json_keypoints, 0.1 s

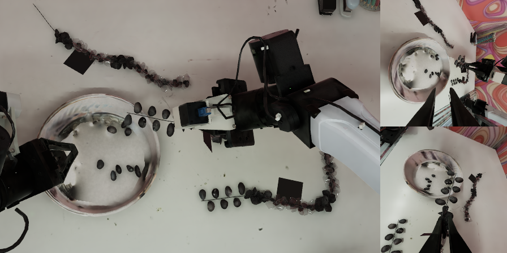R 285 -69 106, 9 73 -67, 96 11 25, 10. L 220 125 154, 54 -53 -66, 10 -73 67, 23. Camera 1 2 853, 34 -8 -94, -4 -100 7
{"right": {"points": [273.9, -157.3, 186.9, 270.8, -70.8, 102.4, 299.5, -67.6, 109.9]}, "left": {"points": [155.6, 188.7, 232.4, 222.0, 109.2, 168.0, 217.7, 140.8, 139.0]}}

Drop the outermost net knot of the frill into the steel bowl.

{"right": {"points": [296.0, -117.5, 185.0, 283.9, -32.5, 100.5, 300.8, -25.0, 108.0]}, "left": {"points": [156.7, 184.7, 228.3, 223.3, 105.1, 164.2, 218.9, 137.4, 134.6]}}
